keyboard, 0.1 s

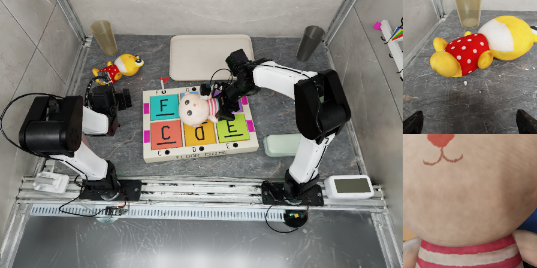R 53 753 490, -57 82 -6, -11 -1 99, 92. L -345 771 570, -24 47 85, 97 9 23, 92. Camera 840, 0 89 45, 100 -1 0

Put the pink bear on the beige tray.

-
